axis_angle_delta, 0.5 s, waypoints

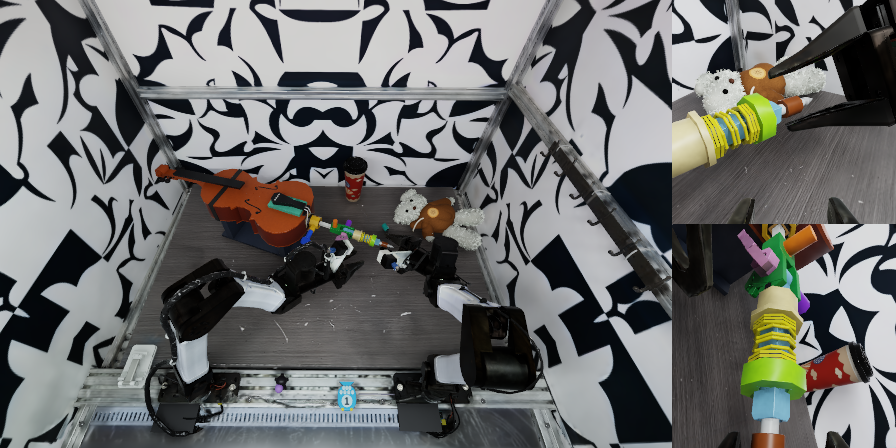R 357 -198 169, 68 70 -22, 51 -22 83, 39. L 310 -108 156, 50 -86 -12, -87 -50 -1, 35. Camera -137 -39 897, 61 -1 -79, 0 -100 1

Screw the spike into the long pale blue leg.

right position: -0.5 -0.1 -0.5; rotation: 0.35 0.94 0.05 21.1; gripper: 4.0
left position: 0.0 0.0 0.0; rotation: 0.86 0.50 -0.13 0.2; gripper: 3.5
